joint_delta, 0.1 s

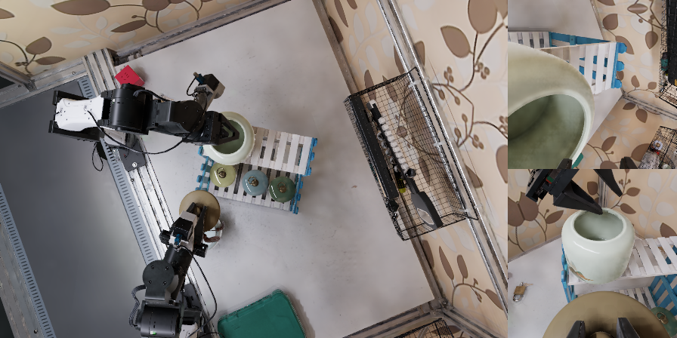R joints 65 71 91 -43 14 5, 193 4 421, 61 70 -38, 76 -65 1, 20. L joints -27 92 130 -83 1 -89, 319 137 420, 63 -35 -70, 61 -33 72, 30. Camera 326 3 1296, 2 5 -100, 93 -36 0

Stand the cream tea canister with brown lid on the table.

R500500500500500500480 L499504494503490493500
